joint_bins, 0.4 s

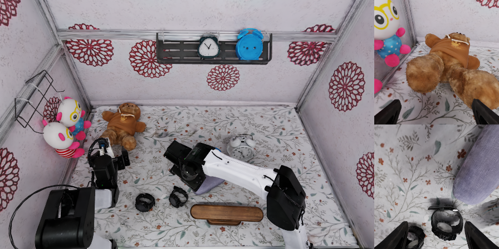R joints 55 118 101 -60 7 91, 276 55 105, 25 11 -96, -57 -79 -24, 73. L joints 5 89 22 50 -9 -2, 393 362 112, 93 22 -28, 23 -97 -1, 89. Camera -113 64 882, 64 -2 -76, -1 -100 1

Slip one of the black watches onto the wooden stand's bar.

148 163 184 89 131 166 204 128 128 128 128 128 128 255
